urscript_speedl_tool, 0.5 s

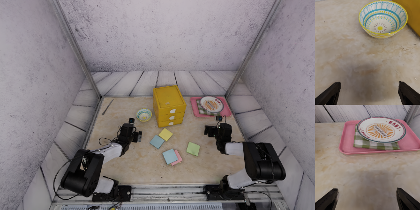R 385 808 510, 5 50 87, 100 -1 -6, 87. L -164 814 472, 9 65 76, 99 4 -16, 87. Camera 884, 0 75 66, 100 0 0

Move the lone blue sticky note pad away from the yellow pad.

speedl(in_tool([0.000, 0.000, 0.000, 0.00, 0.00, 0.00]), a=5) # right
rq_move(0) # right
speedl(in_tool([-0.012, 0.207, -0.034, -0.33, -0.52, 0.38]), a=5) # left
rq_move(0) # left
